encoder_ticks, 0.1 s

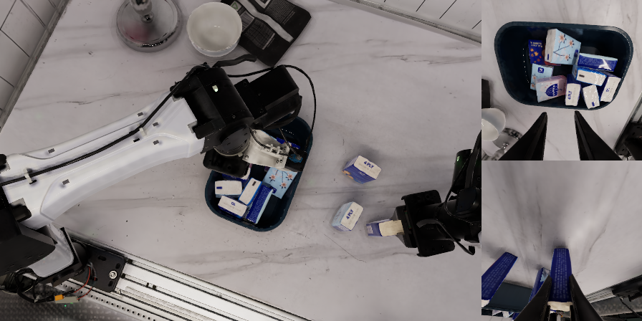R joints 1 97 64 -62 -10 60, 270 -271 61, -8 17 -98, -86 -51 -2, 20. L joints -41 109 96 -72 1 47, 287 57 133, 6 -7 -100, -100 -4 -5, 40. Camera 145 0 751, 20 7 -98, 34 -94 0
2054,3156,2781,1344,1933,2733,20,1587,3287,3140,1224,2057,2584,40

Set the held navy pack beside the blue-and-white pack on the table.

2052,3156,2773,1344,1935,2734,14,1583,3301,3148,1164,2047,2593,41
